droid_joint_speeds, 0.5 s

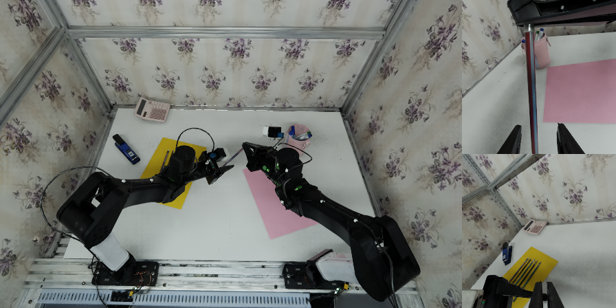R joints 28 78 37 31 -10 29, 354 -78 228, 78 61 -14, 48 -73 -49, 4. L joints -34 98 44 37 25 21, 342 -17 145, 47 -83 -28, -88 -42 -23, 31. Camera -118 -30 868, 57 0 -82, 1 -100 1

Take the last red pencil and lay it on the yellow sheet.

[0.00, 0.00, 0.00, 0.00, 0.00, 0.00, 1.00, 0.00, 0.00, 0.00, 0.00, 0.00, 0.00, 0.64]
